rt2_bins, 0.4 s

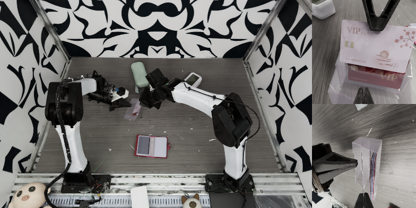R 346 77 108, 16 58 -80, -22 -77 -60, 0. L 368 149 53, -7 -88 -47, -100 8 0, 0. Camera -93 18 839, 51 -1 -86, 0 -100 1

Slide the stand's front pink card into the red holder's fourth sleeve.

0 128 127 139 127 129 129 255 128 130 137 131 129 130 255
